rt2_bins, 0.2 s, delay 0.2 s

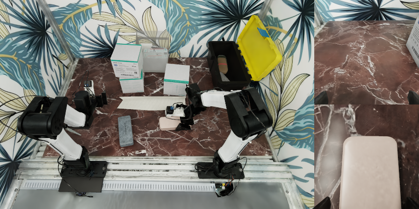R 235 -118 31, -6 56 -83, 100 9 -1, 88. L 381 312 84, 93 5 -35, 5 -100 -2, 95. Camera -200 -34 832, 56 2 -83, 1 -100 -1

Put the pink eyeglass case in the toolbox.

0 128 128 128 129 129 128 34 128 128 128 128 128 128 0
